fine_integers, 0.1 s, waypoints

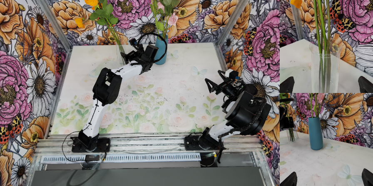R 318 -368 185, 85 53 0, 53 -85 -1, 95. L 533 101 181, 75 64 -14, 65 -76 2, 94. Camera -160 22 888, 48 1 -88, -1 -100 -2
31778,-36833,18537,-19023,-5362,-18965,9479,53254,10057,18108,-19499,-7452,-17102,9420

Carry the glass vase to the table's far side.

31842,-36893,18555,-19120,-5342,-18893,9430,49691,8684,17270,-20556,-6246,-17061,9480
